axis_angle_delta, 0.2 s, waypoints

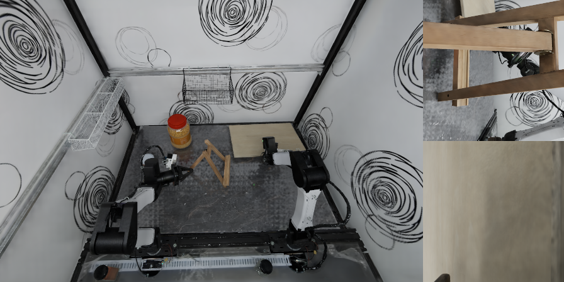R 487 -331 35, 66 -41 -62, -69 0 -73, 63. L 287 147 160, 38 -90 -20, -1 -22 97, 0. Camera -139 53 895, 64 -1 -77, -3 -100 -1

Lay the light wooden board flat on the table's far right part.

right position: -2.6 0.8 1.6; rotation: 0.12 -0.35 0.93 4.7; gripper: 6.4
left position: 0.0 0.0 0.0; rotation: 0.25 -0.75 -0.61 0.1
